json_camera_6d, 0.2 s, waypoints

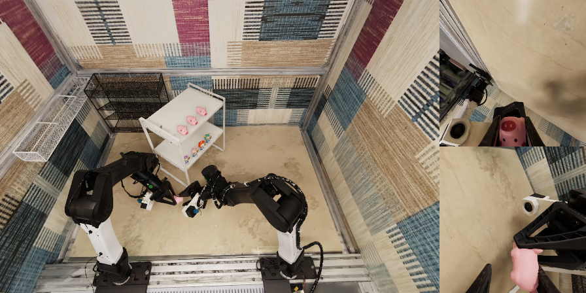R -155 222 853, -90 32 29, -41 -86 -32, 46. L -191 223 848, 69 67 27, -5 -33 94, 24. Camera 898, -1 -63 -78
{"right": {"position": [-0.155, 0.222, 0.853], "rotation": [-0.146, 0.403, -0.904, -0.410, -0.856, -0.315], "gripper": 0.046}, "left": {"position": [-0.191, 0.223, 0.848], "rotation": [-0.725, 0.661, 0.194, -0.051, -0.332, 0.942], "gripper": 0.024}}

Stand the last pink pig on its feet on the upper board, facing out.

{"right": {"position": [-0.163, 0.215, 0.846], "rotation": [-0.116, 0.402, -0.908, -0.391, -0.859, -0.331], "gripper": 0.039}, "left": {"position": [-0.191, 0.223, 0.847], "rotation": [-0.725, 0.661, 0.194, -0.051, -0.332, 0.942], "gripper": 0.017}}
